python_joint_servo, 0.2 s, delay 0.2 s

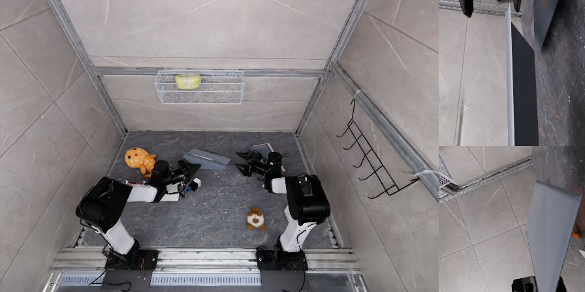R joints 5 101 39 52 -55 104, 400 -138 162, 50 86 -10, -37 11 -92, 58. L joints -22 98 34 53 36 87, 363 53 153, 52 -84 -15, -21 4 -98, 0. Camera -141 -40 894, 65 -1 -76, 0 -100 1
right.servo_j([0.082, 1.761, 0.682, 0.905, -0.965, 1.811])
right.gripper.move(0.058)
left.servo_j([-0.377, 1.703, 0.594, 0.925, 0.623, 1.525])
left.gripper.move(0.000)

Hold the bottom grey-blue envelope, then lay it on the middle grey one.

right.servo_j([0.113, 1.853, 0.704, 1.101, -1.007, 1.919])
right.gripper.move(0.059)
left.servo_j([-0.347, 1.727, 0.613, 1.092, 0.697, 1.584])
